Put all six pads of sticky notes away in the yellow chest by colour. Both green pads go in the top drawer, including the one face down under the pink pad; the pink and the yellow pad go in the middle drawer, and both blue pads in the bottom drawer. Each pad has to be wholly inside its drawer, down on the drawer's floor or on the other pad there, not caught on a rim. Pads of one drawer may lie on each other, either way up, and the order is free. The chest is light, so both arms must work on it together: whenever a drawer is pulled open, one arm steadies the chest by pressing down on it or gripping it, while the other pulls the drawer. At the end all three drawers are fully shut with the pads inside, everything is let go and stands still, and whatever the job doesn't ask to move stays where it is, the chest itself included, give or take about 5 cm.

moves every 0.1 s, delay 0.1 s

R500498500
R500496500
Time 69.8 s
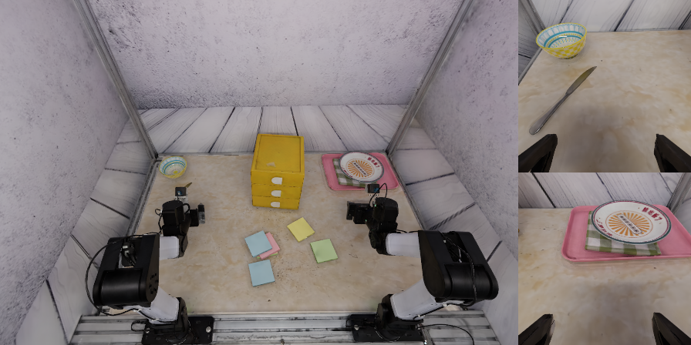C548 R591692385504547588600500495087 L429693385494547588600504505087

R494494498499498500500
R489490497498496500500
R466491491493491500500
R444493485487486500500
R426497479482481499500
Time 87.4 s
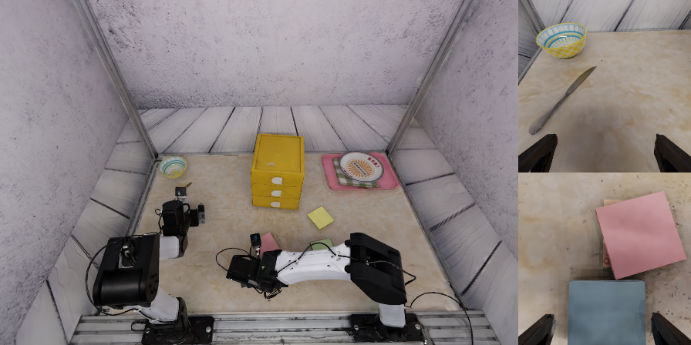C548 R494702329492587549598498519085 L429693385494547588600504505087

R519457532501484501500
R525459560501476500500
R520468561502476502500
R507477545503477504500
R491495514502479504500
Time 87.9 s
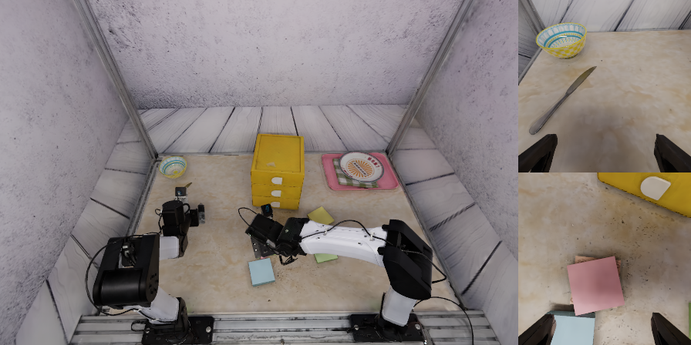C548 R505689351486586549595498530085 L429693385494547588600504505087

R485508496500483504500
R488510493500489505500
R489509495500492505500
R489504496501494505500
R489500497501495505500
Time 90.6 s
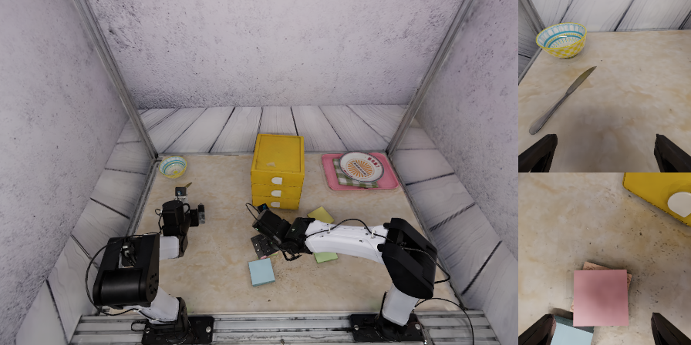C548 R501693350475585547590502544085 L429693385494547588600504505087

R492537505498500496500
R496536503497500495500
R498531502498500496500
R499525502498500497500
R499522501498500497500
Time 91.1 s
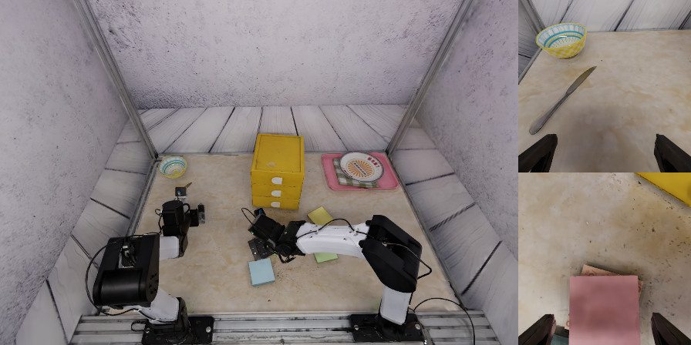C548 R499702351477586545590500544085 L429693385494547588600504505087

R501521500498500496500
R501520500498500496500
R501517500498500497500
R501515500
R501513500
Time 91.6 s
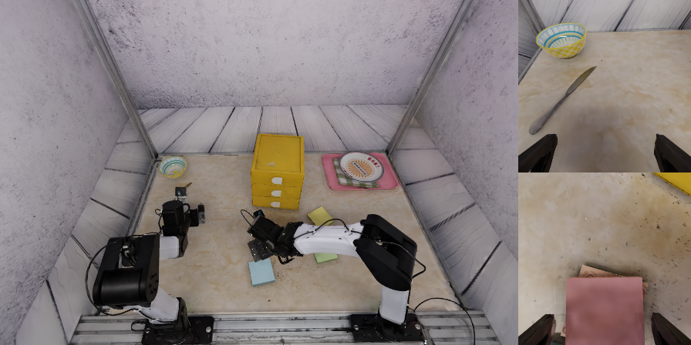C548 R499705351478587545590500544085 L429693385494547588600504505087

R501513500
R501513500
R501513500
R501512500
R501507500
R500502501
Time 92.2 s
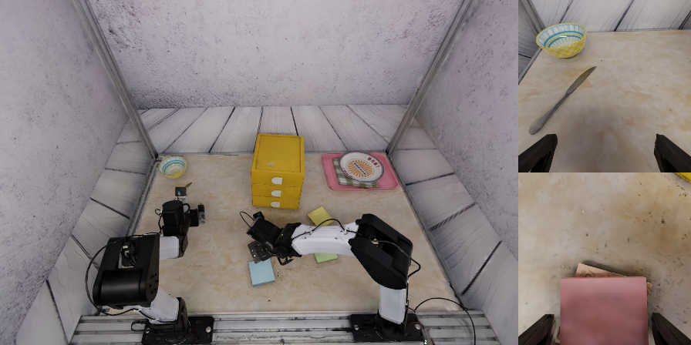C548 R499708350480588543590498545085 L429693385494547588600504505087

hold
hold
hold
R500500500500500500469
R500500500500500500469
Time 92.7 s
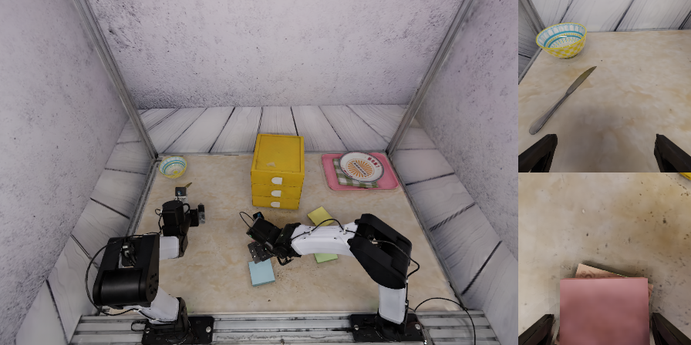C548 R499708351480588543589498545073 L429693385494547588600504505087

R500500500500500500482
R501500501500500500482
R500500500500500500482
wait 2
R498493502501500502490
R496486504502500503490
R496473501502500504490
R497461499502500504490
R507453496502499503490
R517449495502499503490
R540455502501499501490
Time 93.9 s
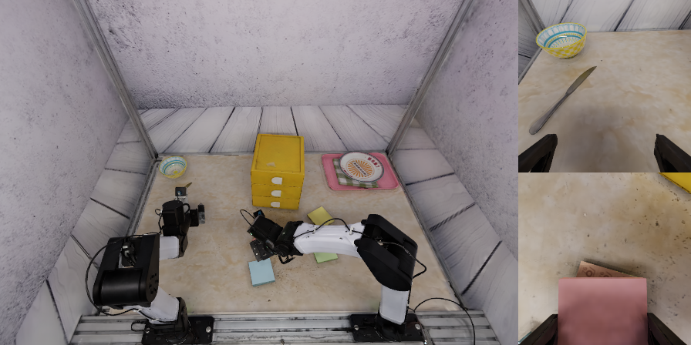C548 R500700350478587544589499546073 L429693385494547588600504505087

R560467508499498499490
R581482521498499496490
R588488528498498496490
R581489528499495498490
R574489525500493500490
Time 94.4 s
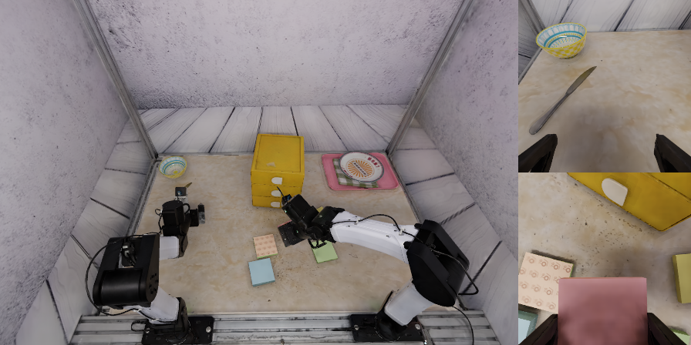C548 R531692360482588543591499541073 L429693385494547588600504505087

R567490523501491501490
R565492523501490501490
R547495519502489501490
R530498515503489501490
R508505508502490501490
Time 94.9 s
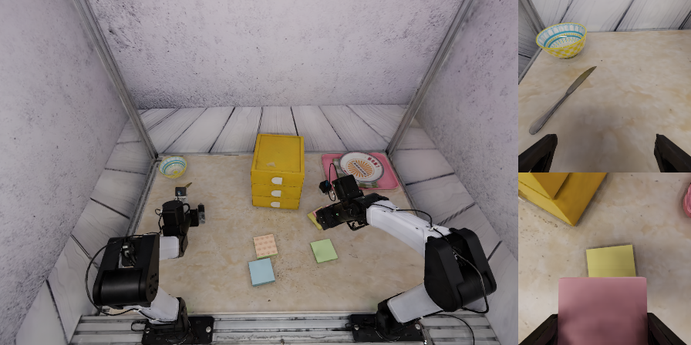C548 R558691371482588543591499542073 L429693385494547588600504505087

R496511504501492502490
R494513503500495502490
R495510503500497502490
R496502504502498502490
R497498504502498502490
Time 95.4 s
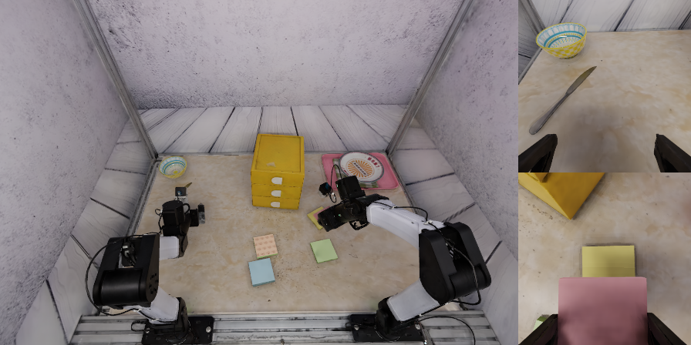C548 R557696371479589541588499548073 L429693385494547588600504505087

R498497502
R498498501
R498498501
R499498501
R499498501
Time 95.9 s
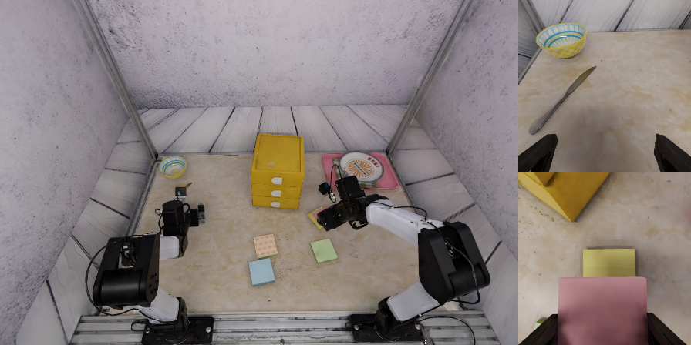C548 R557696372477588541587499549073 L429693385494547588600504505087

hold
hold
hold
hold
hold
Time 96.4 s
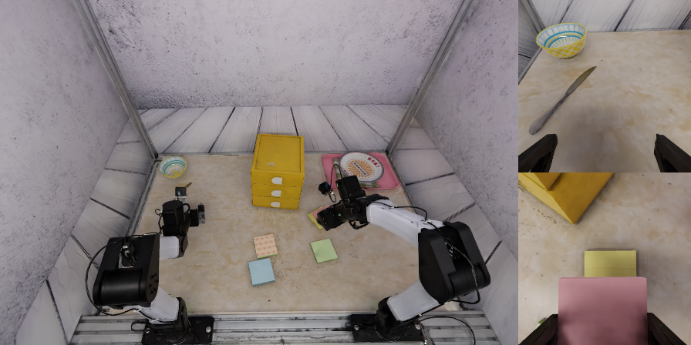C548 R557696372476588541587500549073 L429693385494547588600504505087

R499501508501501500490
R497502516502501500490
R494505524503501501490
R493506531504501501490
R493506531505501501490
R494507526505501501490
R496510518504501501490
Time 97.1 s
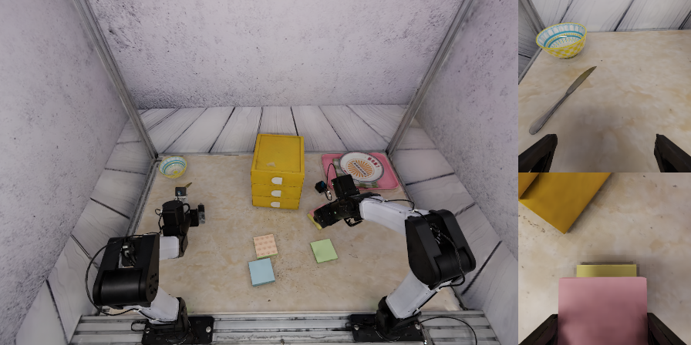C548 R555702378476588541587500549073 L429693385494547588600504505087

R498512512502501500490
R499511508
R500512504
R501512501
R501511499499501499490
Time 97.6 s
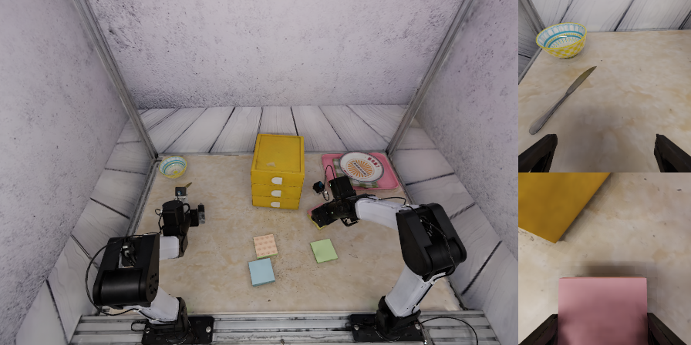C548 R554706381476587543587500549073 L429693385494547588600504505087

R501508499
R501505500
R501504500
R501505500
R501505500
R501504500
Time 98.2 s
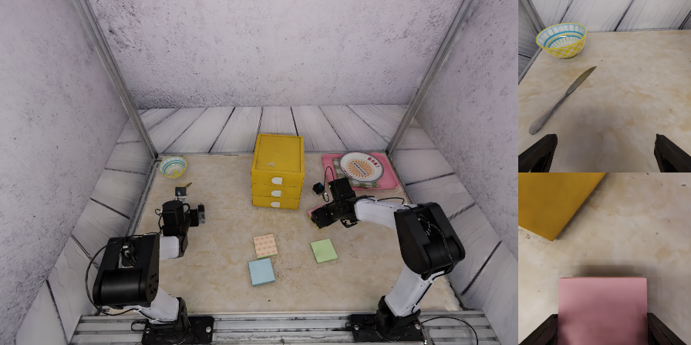C548 R554707381476587543587500549073 L429693385494547588600504505087

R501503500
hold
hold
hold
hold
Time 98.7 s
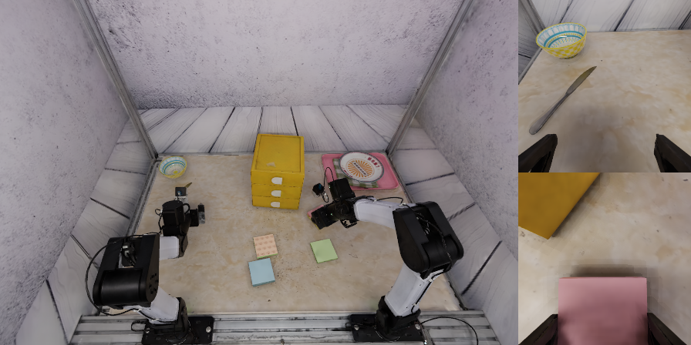C548 R555708381477588542587499549073 L429693385494547588600504505087

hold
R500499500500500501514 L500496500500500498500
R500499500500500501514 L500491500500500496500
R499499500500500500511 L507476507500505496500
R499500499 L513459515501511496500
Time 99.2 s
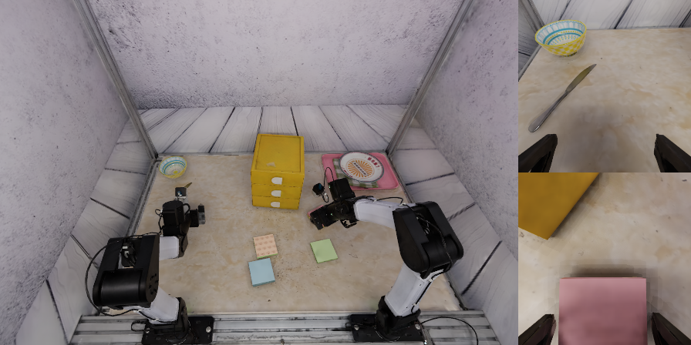C548 R555708381477588543587499549085 L429693384495549587600503504087

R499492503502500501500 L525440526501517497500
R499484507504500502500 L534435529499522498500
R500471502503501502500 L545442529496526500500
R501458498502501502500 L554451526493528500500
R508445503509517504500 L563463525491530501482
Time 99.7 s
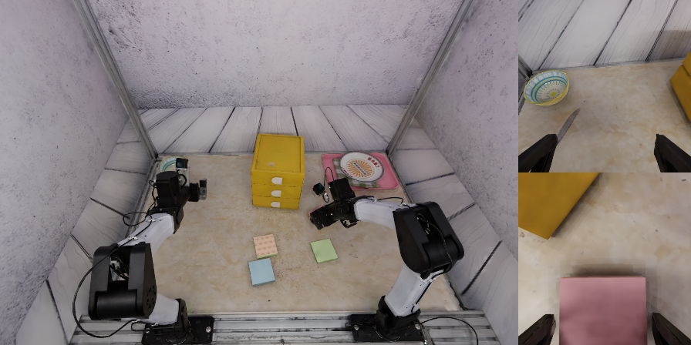C548 R555705380477588542588499548085 L440663399516541590598502482087

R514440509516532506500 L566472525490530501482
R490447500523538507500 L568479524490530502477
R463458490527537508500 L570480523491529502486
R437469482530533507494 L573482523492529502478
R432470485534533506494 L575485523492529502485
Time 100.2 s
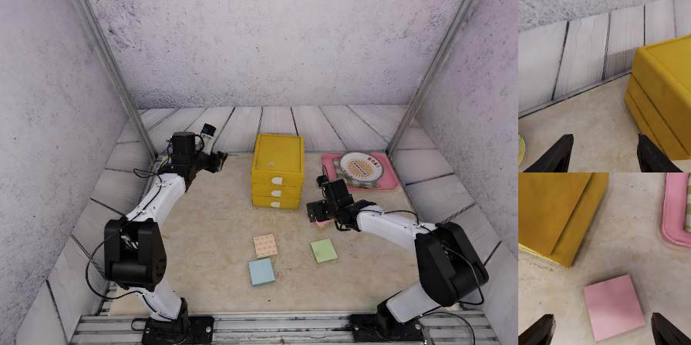C548 R543690376489574567598496520083 L466647414545545577586502449049

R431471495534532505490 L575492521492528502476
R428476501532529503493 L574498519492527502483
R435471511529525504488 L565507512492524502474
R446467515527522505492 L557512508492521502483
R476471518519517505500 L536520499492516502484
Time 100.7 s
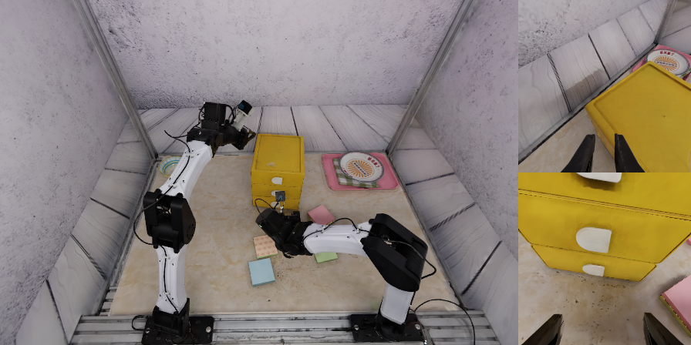C548 R509686374505549587600495498066 L495641427565547560566503425007

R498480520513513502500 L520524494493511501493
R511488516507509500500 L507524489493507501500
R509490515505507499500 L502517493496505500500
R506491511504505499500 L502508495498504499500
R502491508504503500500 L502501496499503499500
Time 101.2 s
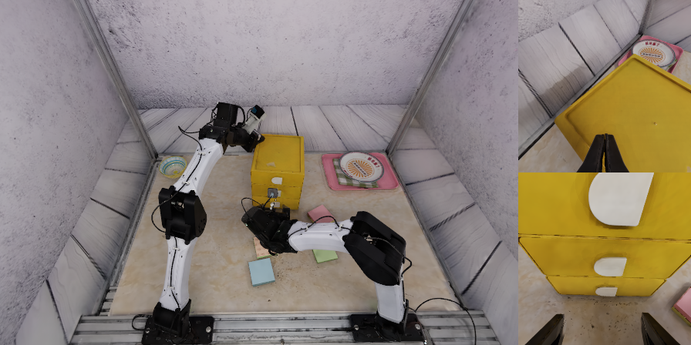C548 R508684378512542590599497489066 L500648426568552551560499420000

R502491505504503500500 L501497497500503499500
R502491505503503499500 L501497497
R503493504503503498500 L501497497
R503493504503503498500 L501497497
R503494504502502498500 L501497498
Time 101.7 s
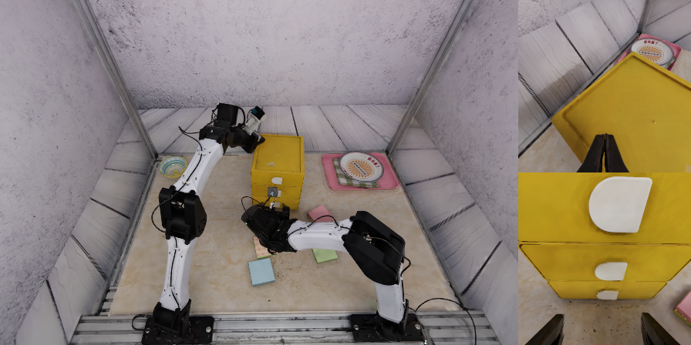C548 R508683379512540591599499487066 L500648425569552550559499420000

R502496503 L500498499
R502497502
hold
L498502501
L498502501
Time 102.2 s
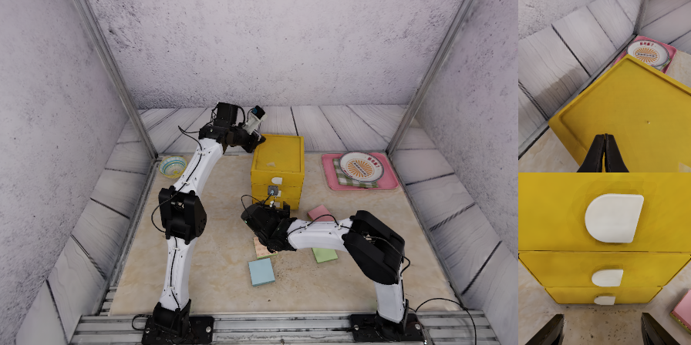C548 R508681380514539591599497486066 L501647424570551549558499418000

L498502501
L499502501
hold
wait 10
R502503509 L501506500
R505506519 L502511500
